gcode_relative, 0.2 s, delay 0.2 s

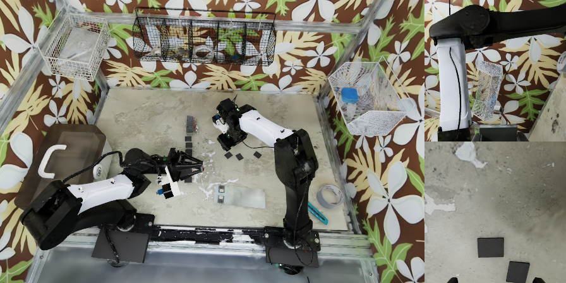R 342 -54 79, 13 9 -99, 68 -73 2, 51. L 138 43 273, 0 -99 17, -27 -17 -95, 22. Camera -169 -16 926, 52 3 -85, 9 -100 2

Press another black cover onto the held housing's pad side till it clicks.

T1 G91 G1 X-3.4 Y-1.9 Z-21.6 A-1.6 B2.5 C0.0 S45.7
T2 G91 G1 X-0.1 Y0.1 Z0.3 A0.0 B0.0 C0.0 S8.8
